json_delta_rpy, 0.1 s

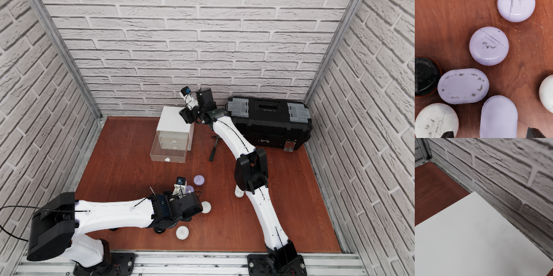R 595 51 207, 61 63 -49, 72 -70 0, 44. L 191 44 83, 54 -7 -84, -13 -99 1, 52. Camera -116 -48 884, 63 -1 -78, 1 -100 1

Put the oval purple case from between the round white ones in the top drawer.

{"left": {"position": {"x": -1.6, "y": -1.0, "z": -0.6}, "rotation": {"roll": 0.0, "pitch": 0.2, "yaw": 0.0}, "grip": 0.60}}
